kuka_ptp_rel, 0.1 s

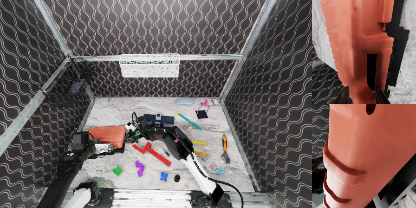R joints 45 146 98 14 -61 61, 304 206 52, -34 91 -26, 6 -25 -97, 0. L joints 5 49 33 -37 1 92, 243 328 126, 59 5 -80, -80 -5 -60, 38. Camera -82 -44 870, 66 4 -75, 3 -100 -3

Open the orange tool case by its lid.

L: PTP_REL {A1 0.04, A2 -0.01, A3 -0.07, A4 -0.01, A5 0.06, A6 0.04}
L: GRIP(38.3)
